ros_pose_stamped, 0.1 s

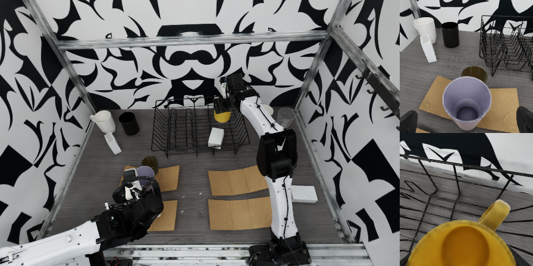R 595 -193 179, 63 20 -75, 25 -97 -5, 79. L 239 159 193, 93 12 -34, 13 -99 -1, 95. Camera -101 -44 868, 62 -3 -78, -9 -100 -3
right_pose: {position: {x: 0.5954, y: -0.1931, z: 0.1791}, orientation: {x: -0.929, y: -0.107, z: -0.347, w: 0.067}}
right_gripper: {position: 0.0788}
left_pose: {position: {x: 0.2389, y: 0.1586, z: 0.1926}, orientation: {x: -0.818, y: -0.052, z: -0.571, w: 0.040}}
left_gripper: {position: 0.0947}

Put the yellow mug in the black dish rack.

right_pose: {position: {x: 0.6175, y: -0.2013, z: 0.1234}, orientation: {x: -0.940, y: -0.058, z: -0.336, w: 0.020}}
right_gripper: {position: 0.0683}
left_pose: {position: {x: 0.2389, y: 0.1586, z: 0.1925}, orientation: {x: -0.818, y: -0.052, z: -0.571, w: 0.041}}
